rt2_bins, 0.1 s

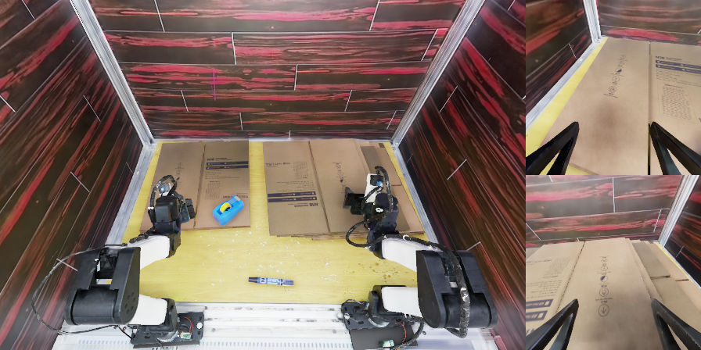R 360 -329 128, 94 -7 -32, -9 -99 -5, 93. L 371 328 84, 82 22 -52, 24 -97 -3, 93. Camera -120 35 874, 61 -3 -79, -6 -100 -1

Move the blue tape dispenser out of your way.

0 122 136 132 127 133 133 0 128 122 130 129 135 121 0
